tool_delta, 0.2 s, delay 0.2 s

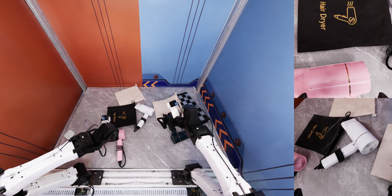R 105 587 344, -62 52 58, 78 31 55, 94. L -224 656 278, 5 78 63, 99 -11 5, 72. Camera 793, 0 76 65, 100 1 0

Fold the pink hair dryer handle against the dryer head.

R504396475545472497500 L407530438516447495501
